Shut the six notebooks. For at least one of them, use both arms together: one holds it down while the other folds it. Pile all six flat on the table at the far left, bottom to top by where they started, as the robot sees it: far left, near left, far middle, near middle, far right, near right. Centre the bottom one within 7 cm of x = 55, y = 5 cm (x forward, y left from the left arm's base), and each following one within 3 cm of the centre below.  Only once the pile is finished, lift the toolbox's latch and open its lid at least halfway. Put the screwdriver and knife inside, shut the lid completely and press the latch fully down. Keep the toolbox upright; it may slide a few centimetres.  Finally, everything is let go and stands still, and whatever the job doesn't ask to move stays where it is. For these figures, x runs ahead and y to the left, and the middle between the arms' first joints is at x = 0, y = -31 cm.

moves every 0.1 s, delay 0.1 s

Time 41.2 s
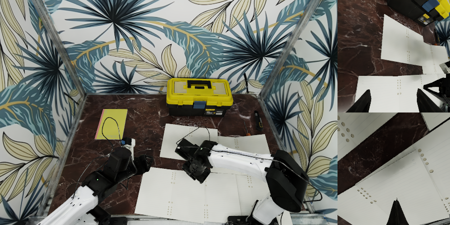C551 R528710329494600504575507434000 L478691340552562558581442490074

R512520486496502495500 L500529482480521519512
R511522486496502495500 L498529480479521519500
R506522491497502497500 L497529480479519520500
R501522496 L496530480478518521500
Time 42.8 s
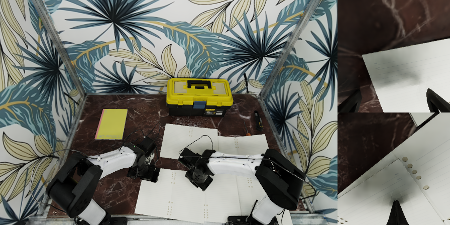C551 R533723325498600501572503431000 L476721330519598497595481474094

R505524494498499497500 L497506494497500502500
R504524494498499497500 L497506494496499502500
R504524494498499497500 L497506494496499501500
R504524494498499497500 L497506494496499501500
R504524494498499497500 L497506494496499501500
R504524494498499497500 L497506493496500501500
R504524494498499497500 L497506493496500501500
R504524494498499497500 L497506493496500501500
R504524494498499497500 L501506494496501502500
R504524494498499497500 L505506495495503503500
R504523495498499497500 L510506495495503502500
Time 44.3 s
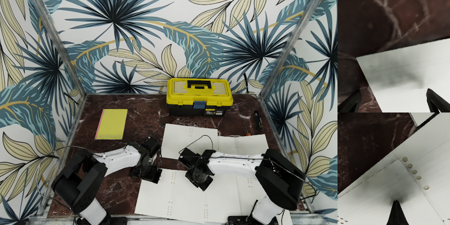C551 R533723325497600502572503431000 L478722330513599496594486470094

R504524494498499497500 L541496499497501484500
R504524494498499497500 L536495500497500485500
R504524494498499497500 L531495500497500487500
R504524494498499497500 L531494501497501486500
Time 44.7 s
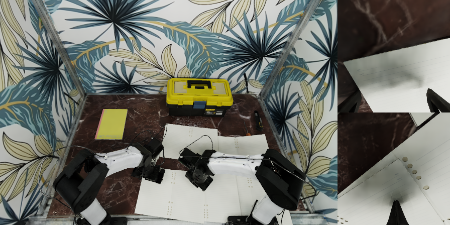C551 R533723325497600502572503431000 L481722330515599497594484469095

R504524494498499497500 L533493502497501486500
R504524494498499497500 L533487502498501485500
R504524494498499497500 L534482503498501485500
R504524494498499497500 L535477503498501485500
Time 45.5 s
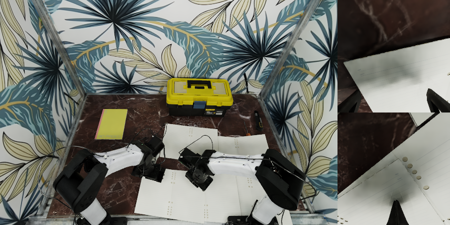C551 R533723325497600502572503431000 L481719330514599495595485471095

R504524494498499497500 L539462504509501482500
R504524494498499497500 L539465503512500481500
R504524494498499497500 L539469502513500480500
R504524494498499497500 L538474501514500480500
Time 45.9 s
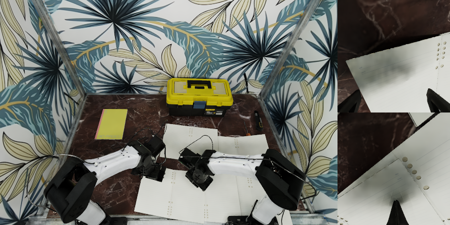C551 R533723325497600502572503431000 L482713330515599503595486471095

R504524494498499497500 L537477500514500480500
R504524494498499497500 L537478499513499481500
R504524494498499497500 L537479498513499481500
R504524494498499497500 L537479497512499480500
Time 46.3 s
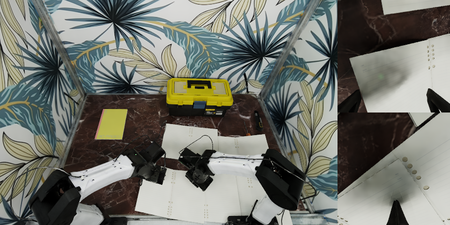C551 R533723325497600502572503431000 L483709330519596521594488469095

R504524494498499497500 L536480497511498479500
R504523494498499497500 L535480496509497477500
R504524494498499497500 L535479495507497476500
R504524494498499497500 L533480494504497473500
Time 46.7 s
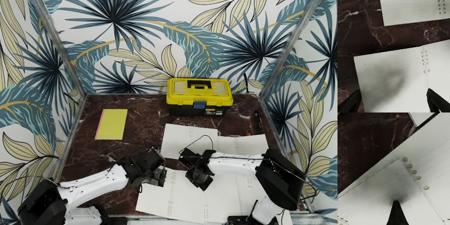C551 R533723325497600502572503431000 L484707330523591534595488470095

R504524494498499497500 L531480493502497472500
R504524494498499497500 L529482492500496470500
R504524494498499497500 L528483492499496469500
R504523494498499497500 L524486490497496468500
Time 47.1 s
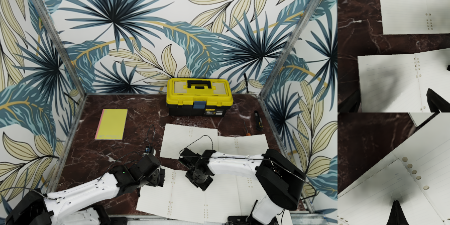C551 R533723325497600502572503431000 L485704330532584545594477476095

R504524494498499497500 L521487489495497467500
R504524494498499497500 L517490489494498466500
R504524494497499497500 L509491493496496468500
R504524494498499497500 L501492501499492471500
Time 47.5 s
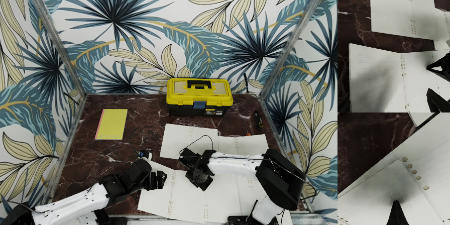C551 R533723325497600502572503431000 L488704327553571546585450481095

R504524494497499497500 L497491505501490472500
R505524493497499497500 L501488507502493479500
R504524494497499497500 L505486506501496485500
R505525493497499497500 L508484505501499490500
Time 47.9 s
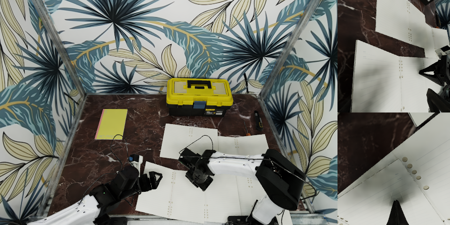C551 R533723325497600502572503431000 L486705327561559552574434487095

R505524493497499497500 L507487504500499493500
R505525493497499497500 L505490503500499494500
R505524494497499497500 L504491503500499495500
R505524494497499497500 L504492503500500496500
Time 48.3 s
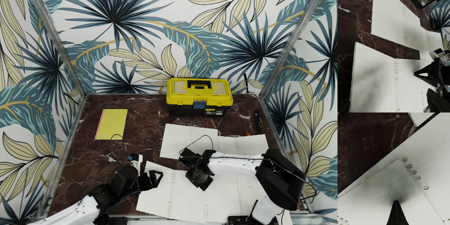C551 R533723325497600502572503431000 L487703327563557553572431488095

R505524493497499497500 L503495502
R505525493497499497500 L502496501
R505524493497499497500 L502495501
R504524493497499497500 L501496501
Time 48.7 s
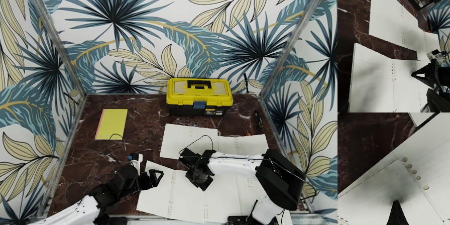C551 R533723325497600502572503431000 L487702328565555553570429488095

R504524493497499497500 L501497501
R505524493497499497500 L501498501
R505525493497499497500
R505524493497499497500
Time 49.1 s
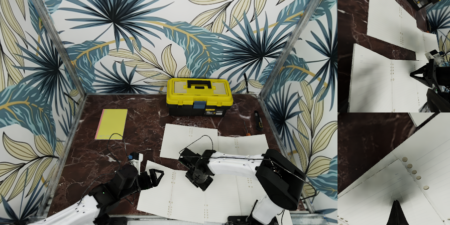C551 R533723325497600502572503431000 L488701328566554552569429488095

R504524493497499497500
R505524494497499497500
R503517496498500498500 L499503508502495500500
R502509497499500499500 L499506516504490501500
R503510496 L499505514504491500460
R503510496 L498503510503493500460
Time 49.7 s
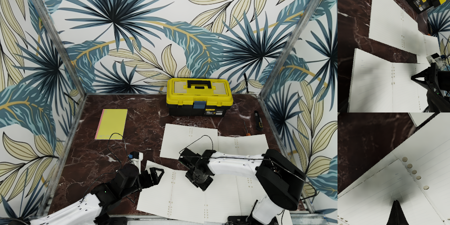C551 R533723325497600502572503431000 L488702330564554555570429489095

R503510496 L499499504503496499460
R503510496 L499501501502498499460
R502510496 L498503499501499500460
R503510496 L498505498500499500474
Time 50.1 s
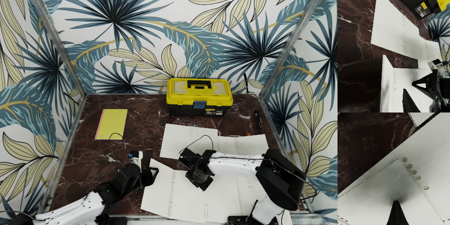C551 R533723325497600502572503431000 L488702333561553559570429491018

R502510496 L497506497500499501491
R501510496 L501504496
R501510495 L501504496
R501510496 L501504497
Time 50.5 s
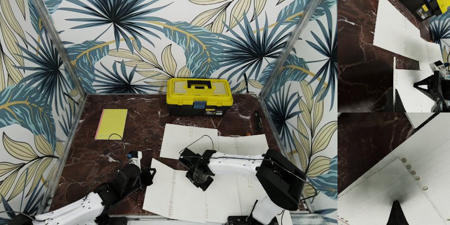C551 R533723325498600502572503431000 L487702333559553561571430492002

R500494497 L498496500
R499477498499500500500 L496489502499502502499
R502466498 L490474507500502505499
R504457500 L485461513500501507499
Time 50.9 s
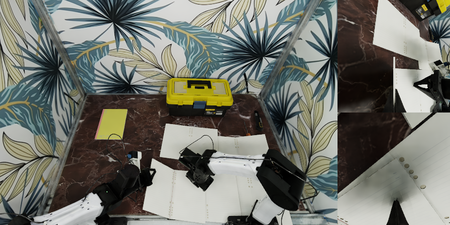C551 R534721325498600501572502431000 L487701333560553560571430492002

R509461511502498498500 L478445519501501511499
R514470521503497493500 L473441518500502515499
R514485542508493487500 L471440514498503519499
R512496558512490482500 L471443509496503522499
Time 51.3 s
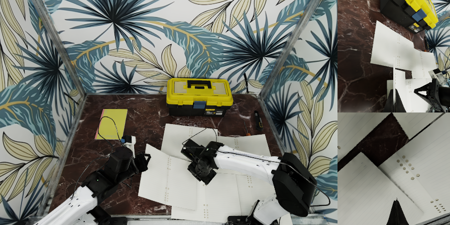C551 R535710330497600505571505430000 L481680342554553566575434491002

R510507569515488478500 L471447507494502525499
R509509575517487478500 L468449508494501527499
R507508578520486479500 L460464521495499530499
R505507581522485480500 L452478534495497533499
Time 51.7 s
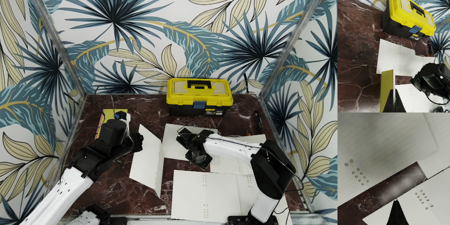C551 R537712346512598514576500435000 L476659349546559566584447490002

R503505571520487482500 L451494547495497534499
R501504561518489485500 L454500553495498533499
R500508541513492490500 L459499558497499529499
R499514526509494493500 L461496561498500526499
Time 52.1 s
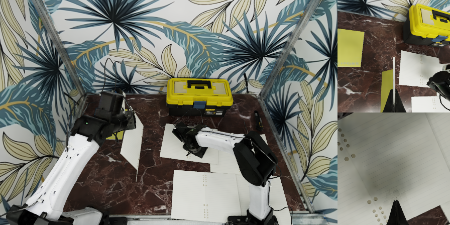C551 R538717367526591532583496444000 L462653368521572566597475497002

R499516516506496496500 L464494564499500523499
R500519511504497496500 L465495566499500522499
R503520502500498496500 L466497566499500521499
R504520496497498496500 L466499566498500520499
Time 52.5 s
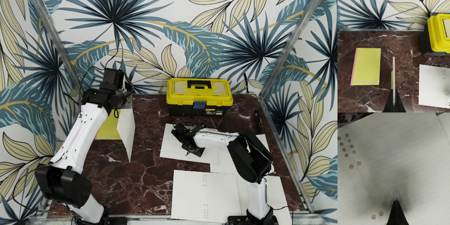C551 R537722371527589537584497447000 L454652393505574567600495498002

R505521490494498496500 L468500557498499517499
R506527484490498496500 L470501548497499515499
R506527485490498496500 L475503531496499513499
R506527485491498496500 L478503521495499511499
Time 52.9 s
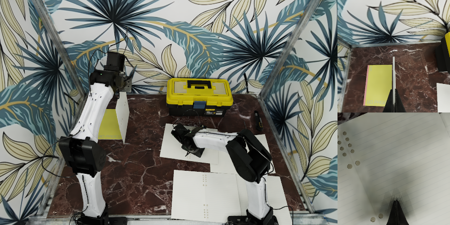C551 R537722371527589537585497447000 L448651415495572569600508499002

R506526485491498497500 L482505506494500508499
R506526485491498497500 L484505497494499506499
R506526485491498496500 L486507491494499505499
R506526485491498496500 L487505492495499504499
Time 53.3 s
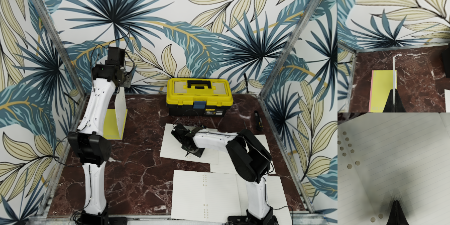C551 R537722371527589537585497447000 L446651420492572569599513498002

R506526485491498496500 L488503494496499503499
R506526485491498496500 L488503494496499503499
R506526485491498496500 L490502495497499503499
R506526485491498496500 L493502498
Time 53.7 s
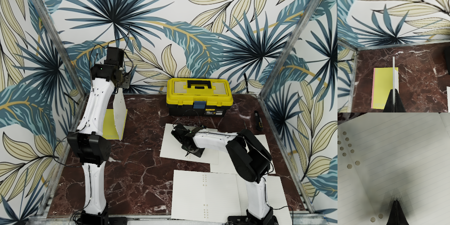C551 R537722371527589537585497447000 L444652419491574567599515498002

R506526485491498496500 L498503499
R506526485491498496500 L500502500
R506526485491498496500
R506526485491498496500
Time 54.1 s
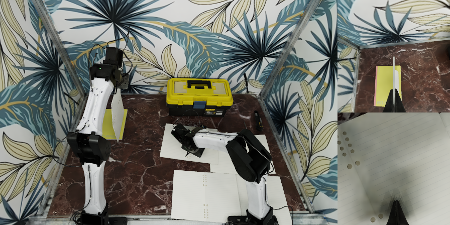C551 R537722371527589537585497447000 L442652418489575565599517498002

R506526485491498496500
R506526485491498496500
R506526485491498496500
R506526485491498496500
R500526484491498496500 L492503507
R494527484491498496500 L484507512
R486527485491498496500 L473514518500500501499
R479527485491499497500 L468520520
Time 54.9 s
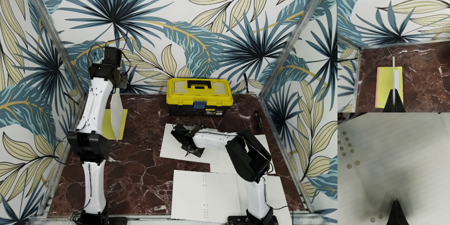C551 R537722371528589537584495447000 L439653420487575565598517499002

R474527485492499499500 L471519521501502501499
R469528483492499500500 L473521517502503502499
R467528481491499501500 L476527512502504502499
R466529480490499501500 L477534507500504502499
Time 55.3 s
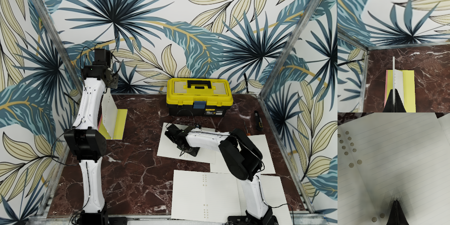C551 R532722372532587538584493446000 L426659426482573566598522502002

R467529479490499502500 L481541502498504502499
R467529479490499502500 L485536502500505503499
R468529478490499501500 L485520503505504504499
R467530478490499501500 L487510505509504506499
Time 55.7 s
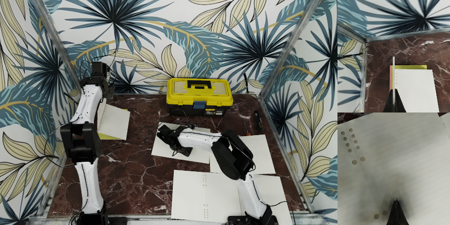C551 R524722372532587538584493446000 L418679425481579558597524498002

R467530478490499501500 L490505506511503508499
R469530478489499501500 L493506507511503509499
R468530478489499500500 L498511507510502513499
R466531478490499500500 L502515507509502516499
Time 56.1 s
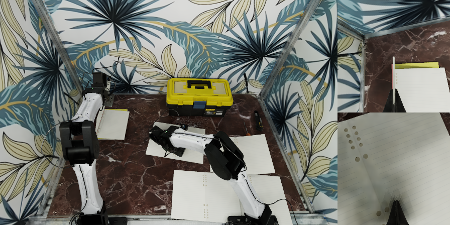C551 R515722372531587538584494446000 L415691424477577559595531496002

R469531477490499500500 L506511506509502516499
R467532476490499499500 L515511504507502519499
R464532476490500499500 L521515500503502522499
R466532477490500499500 L521515497501501521499
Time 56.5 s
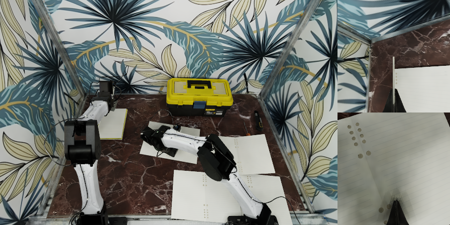C551 R508722372531587538584494446000 L414696427467568565589545499002

R472533476490499499500 L518514497500501519499
R484522481493499498500 L508511498500500512519
R490512488497499499500 L502508498500499508519
R492500492499499499500 L501509498500499504533
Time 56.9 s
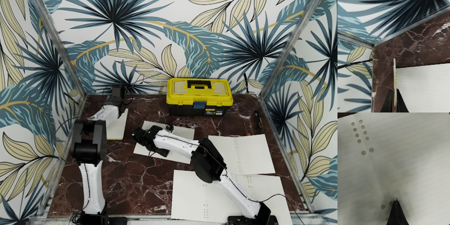C551 R498722372529587539584496446000 L421699427457561567579561496006

R492488495501499499500 L503512497500499502520
R497474496499501501500 L509520497499500501531
R504464497497504502500 L513527496499500500521
R508470496495504501500 L512527495498500500511
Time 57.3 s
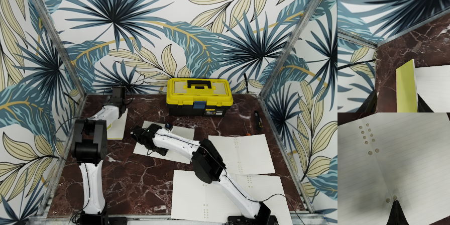C551 R496718372527588539584498445000 L420699427453558567577564498054

R513476498493506502500 L514525495499500500521
R518484500492509504500 L512520496500500499520
R522489501490511505500 L512519496500499499510
R521487502490512507500 L512520496
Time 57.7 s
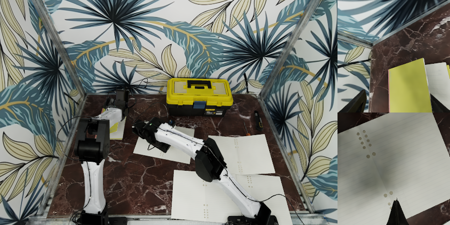C551 R499714372526591531580497441000 L423704427453558566576565497079

R519484501491511509500 L513520496500499498515
R516482500492511510500 L513519496500499498515
R515481500493511511500 L512518495500499498508
R514483501493511512500 L512518495
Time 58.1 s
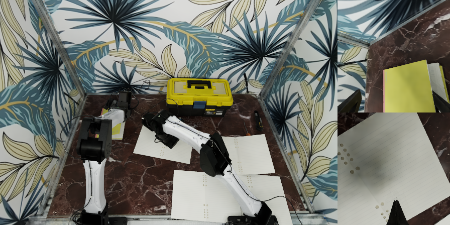C551 R506713374523596518572495431000 L425707427453559566576565497094

R514487501493511512500 L513516495
R512489502494511512500 L514515495
R511489503494511513500 L514513495
R510488504495511514500 L514512495
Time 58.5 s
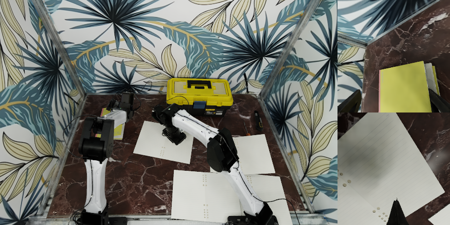C551 R512712374517598508565495424000 L428709427453559566576565497094

R510488505495512514500 L520508495
R510487506496512514500 L527505496
R503488504498508511500 L526498493
R498488501500504508500 L522493492
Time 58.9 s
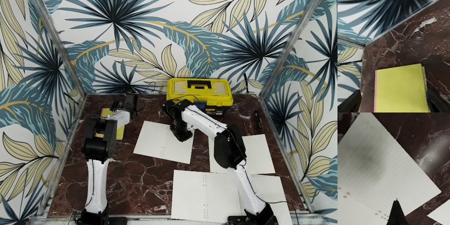C551 R518712376507600499555496416000 L432709427453558567576565497094

R493489500502501505500 L514491489
R492489498502500504500 L509487489
R493488499502499503500 L507483491
R494488498502499502500 L507480493
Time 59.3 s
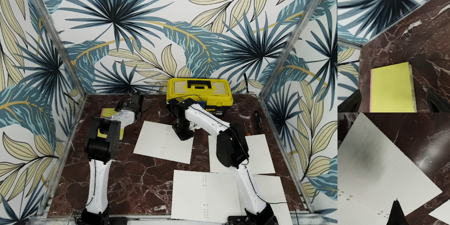C551 R519712377502600497551497414000 L438710425454560565576565494094

R495489499 L507476494503499498500
R496492499 L508473495504499498500
R498496499 L510473494504499498500
L509476494503499498500
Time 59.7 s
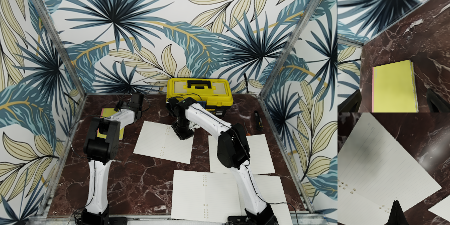C551 R518710377500600499551499414000 L438708424453560565576565495094

L508480495503499498500
L506482496503499498500
L505483496503499498500
L505483496503499498500
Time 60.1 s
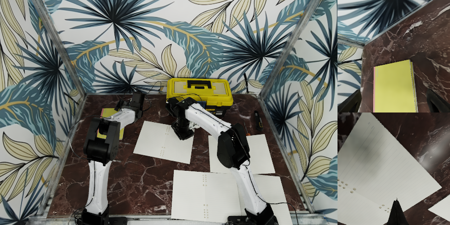C551 R518709377500600499552499414000 L439706424453560565576565495094

L505483497503499498500
L505485498503500498500
L503491498
hold
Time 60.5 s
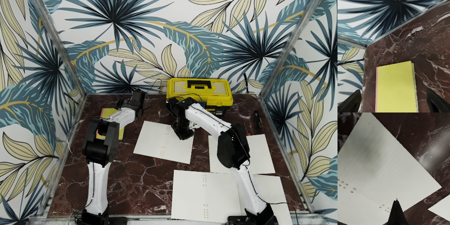C551 R518709377500600499552499414000 L440702423453559566577564497094

L499505498
L499507498
L499507498
L500506498
L499506498
L499506499
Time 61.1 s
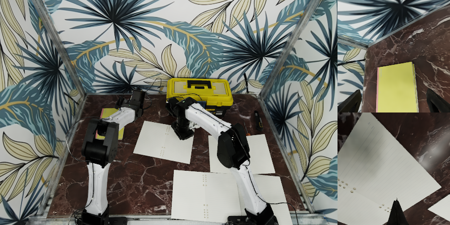C551 R518709377500600499552499414000 L440701423454558567577564498094

L500505499
L501503500
L501503500
L500503500
L500502500
L501502501
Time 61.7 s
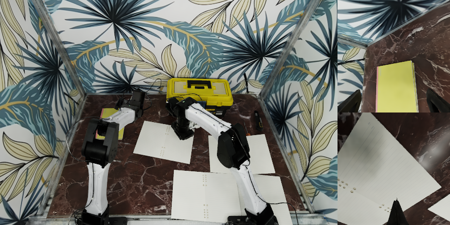C551 R518709377500600499552499414000 L440702423454559566577564497094

L501501501
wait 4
L505504495497499496500
L510507488494499492500
L517511477487498484500
L525512468483498477500
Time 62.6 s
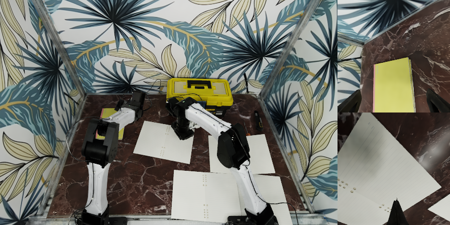C551 R518709377500600499552499414000 L441704420456564563579561495094

R505508502 L530510463479499473500
R510517503500501500500 L532510457477499472500
R515525505 L532507455475501473500
R516528506500502500500 L533505454473502473500
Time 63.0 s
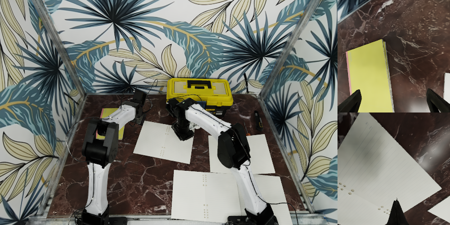C551 R519711376501600498551498414000 L449711411473584547591539484094

R512526509 L532503454472504474500
R506523508503500502500 L532504454471505475500
R501519506503499502500 L531509452469507477500
R500516505502498502500 L528515451466508479500
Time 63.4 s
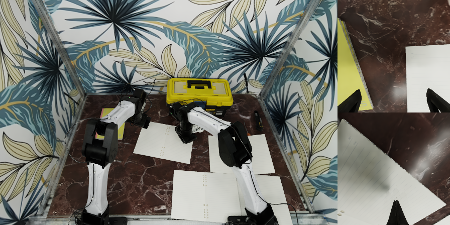C551 R523719377502600497549497413000 L460711400497596527596510473094

R499512505502499502500 L521518455469508483500
R500513503 L515517459472508487500
R502517500 L508515468480506491500
R503520498 L503514480487503494500
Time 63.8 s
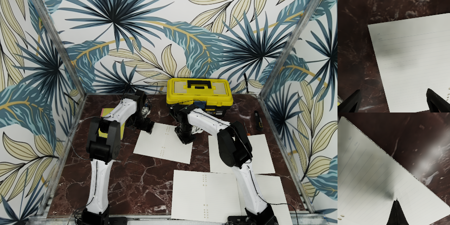C551 R522721378500600500549500413000 L467716391513599502593488467094

R504527497 L499514487492502497500
R504532496 L497515490494501498500
R505538495 L496517490494500499500
R506546493 L496518491495500500500
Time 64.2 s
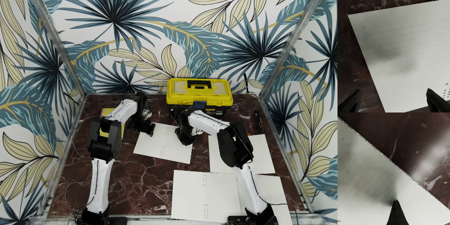C551 R522723378499600501549501413000 L468718389517599497592483465094

R507546493497499498500 L496517493495500500500
R506546493496499497500 L496516494496500500500
R506546492495498497500 L496515494496500500500
R507545493495499497500 L496515493496500500500
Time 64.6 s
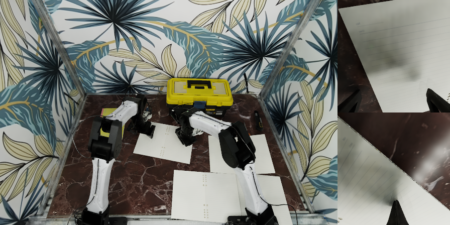C551 R522723378498600503549504413000 L468721388517599496592483465094

R507545493495499497500 L495512493495500500500
R507545493495499497500 L495511492495500500500
R506545492494498497500 L495510492495500500500
R506545492494498497500 L495511492495500500500
R506545492494498497500 L495510491495500500500
R506545492494498497500 L495510491494500500500
R506545492494498497500 L495511491494500500500
R506545492494498497500 L495511491494500500500
R506545492494498497500 L503511489493501500500
R506545492494498497500 L511512488491503500500
R506545492494498497500 L518512487491503499500
